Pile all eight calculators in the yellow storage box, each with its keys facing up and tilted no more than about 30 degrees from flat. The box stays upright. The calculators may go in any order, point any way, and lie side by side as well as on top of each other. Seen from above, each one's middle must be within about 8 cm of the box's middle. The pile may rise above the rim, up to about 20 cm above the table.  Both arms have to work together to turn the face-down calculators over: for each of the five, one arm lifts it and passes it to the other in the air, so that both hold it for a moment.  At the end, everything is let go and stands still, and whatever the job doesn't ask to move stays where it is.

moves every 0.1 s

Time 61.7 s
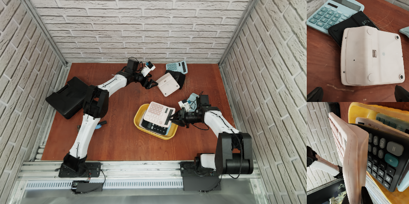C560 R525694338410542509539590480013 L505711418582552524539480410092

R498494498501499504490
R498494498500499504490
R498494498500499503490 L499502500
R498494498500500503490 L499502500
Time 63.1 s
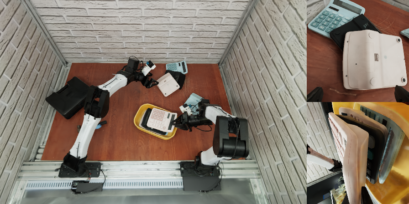C560 R529702334409541499541589479013 L506711420582552524539481410092

R498507496502498504490 L499505496
R497505497500499504490 L500501497
R498504496499500503490 L500501497
R499502496497501503490 L500501497
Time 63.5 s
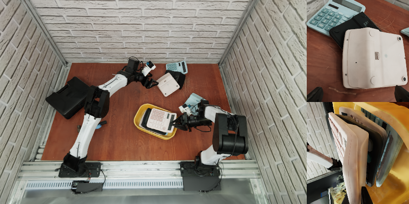C560 R529703335408540500539590483013 L506712419582552524539481410092

R501501495497501503516 L499500497
R502500495497501504516 L500501497
R508498495497501505517 L500501497
R514496494497500505505 L500501497
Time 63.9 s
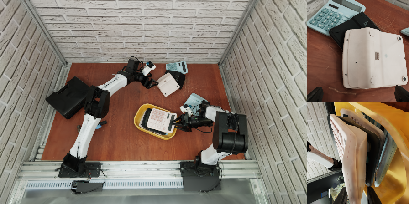C560 R531704335407537501537592483030 L506712419582552524539481410093

R521488495495500505500 L500500497
R524479497495500504500 L500500497
R517470498490501503500 L500500498
R509466497483501501500
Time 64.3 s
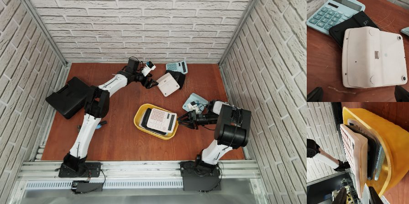C560 R539698339406534506532593482031 L505712419582553524539480410093

R497464500474503500500
R489462504467506499500
R482459508462508499500
R479458511458511499500
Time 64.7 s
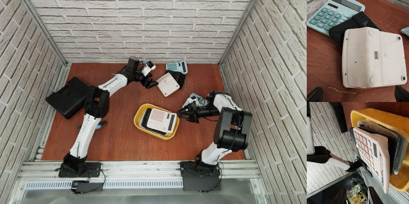C560 R536687344407536503532587462031 L505712419582553523538481410093

R479458515455513499500 L500501498
R479457516452515498500
R478454519451516498512
R478454520449517497512
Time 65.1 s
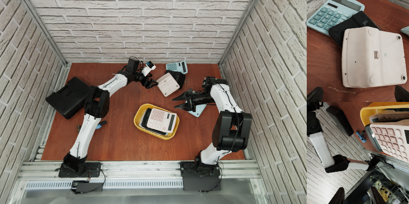C560 R529672351407538502527568432040 L505712419582553523538481410093

R479459519449517497507
R480466517448517497500
R485478510455514496500
R489486505463511496500
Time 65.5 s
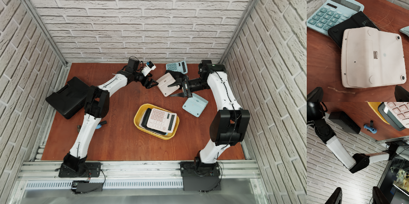C560 R523658359408538500516540410043 L506712419582553523538481409093

R494496499473508496500
R497503496481505496500
R499506495486503496500
R499506496490501496500
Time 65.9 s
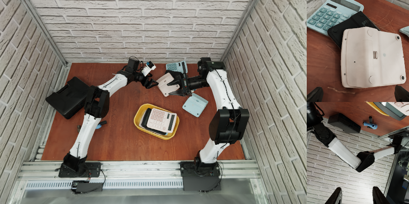C560 R522657359408539500512527404043 L506712419582553523538481409093

R499506496492500496500
R499506496493500496500
R499505496494500496500
R499505496494500496500
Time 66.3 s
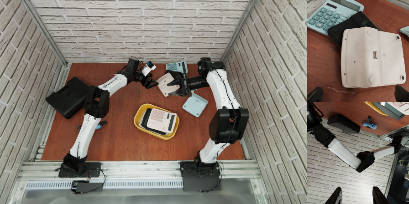C560 R522657359408539499511525404043 L506712419582553523538481409093

R499505497494500496500
R499505496494500496500
R499505496494500496500
R499504496495500496500
R498504496495499497500
R498504496495499497500
R498504496495499497500
R499504497495500497500
R498504497495500497500
R498504497495499497500
R498504497495499497500
R498504497495499497500
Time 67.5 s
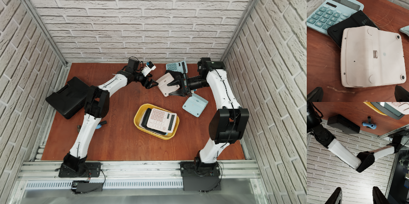C560 R522657359408539499511524404043 L506712419582553523538480409093

R498504497495499497500
R498504496495499497500
R498504497496499497500
R498504496496499497500
R498504496496499497500
R494505493492499494500 L503502501
R489505490489499491500 L505504502
R479508483482498486500 L512509503
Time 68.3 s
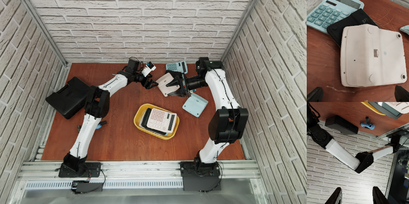C560 R520657358409542496513521403043 L506714419582553522538480410093

R473510478477498482500 L519511505
R471513478477500482500 L524510505
R474518480478502482500 L525508505
R484519487483504486500 L520504504
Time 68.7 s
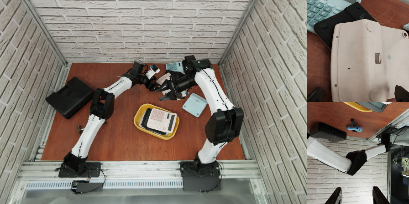C560 R509658351415551485520503402043 L513719419583553520535480409093

R490517494489504489500 L516501505
R497514498493504492500 L509499506500497501500
R500511498495503494500 L506497507500497501500
R501509497496502494500 L502497506500497501500
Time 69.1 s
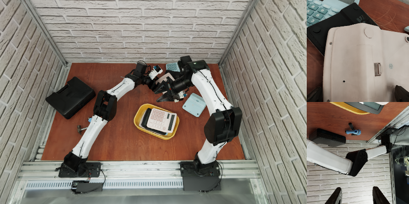C560 R508660351417553484517498402043 L517720419583552520535480408093

R501507496496501495500 L500498504500497501500
R501507495496501495500 L500498504500497501468
R501506495496501495500 L499498505500497501468
R501506495496501495500 L499500505501498502481
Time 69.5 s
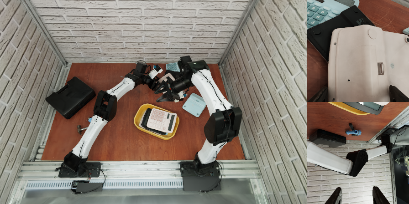C560 R508660351417554485517498401043 L517720419583551520535479409078

R501506495497501495500 L498501506501497503484
R501506495497501495500 L498501506501497503484
R501506495497500495500 L498500506501497502484
R501506495497500495500 L496494505502497502490
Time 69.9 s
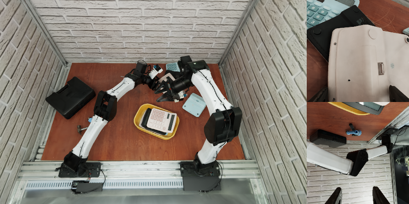C560 R508660351417554485516498401043 L517720419583552520535478409077

R501506495497500496500 L494488504502497502490
R501506495497500495500 L490476501502497503490
R501506495497500495500 L484462499502497503490
R501506495497500496500 L470451504505495505490
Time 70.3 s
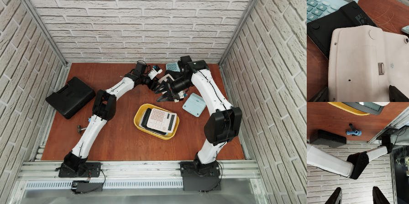C560 R508660351417554485516498401043 L515719417582555518536476410076

R501506495497500496500 L460439511509494506490
R501506495497500496500 L440430522514492510490
R501506495497500496500 L424423531519491512490
R501506495497500496500 L413422525522492517490
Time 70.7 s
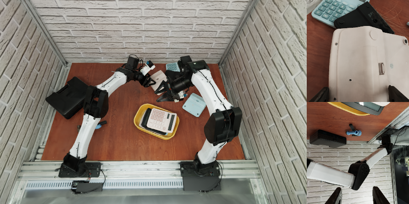C560 R508661351417554485516498401043 L498709420573562527544486412075

R501506495497500496500 L410426516523494521490
R501505495497500496500 L414431499524498526490
R501503496497501497500 L419433486525501530490
R501502497497501498500 L426436470526506536490
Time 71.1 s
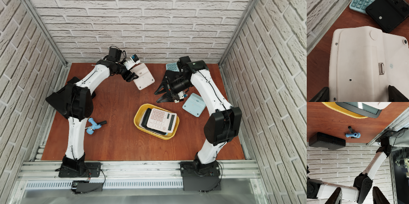C560 R508662351419556484517496401043 L471694419555573540547513413075

R501501497497501499500 L432435462528510540490
R501501497 L446438453530515543490
R501501497 L455442448531519545490
R501501497 L473449446533522546490
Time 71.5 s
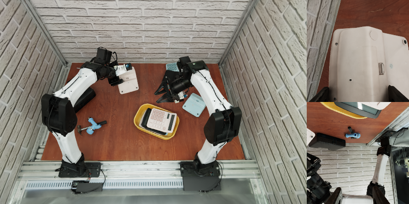C560 R508662350419556484517496401043 L456681401531580552520548414075

R501500498 L491454444533525545490
R501500498 L509457445536527543490
R501500498 L518456448539527539490
L525454450543526534490
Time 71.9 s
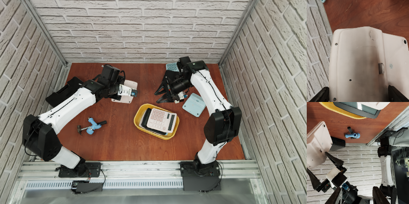C560 R508662350419556484516495401043 L463676377519575563466566433075

L530452450546525529490
L533451448546523521490
L534451447545521514490
L528452455540516506490
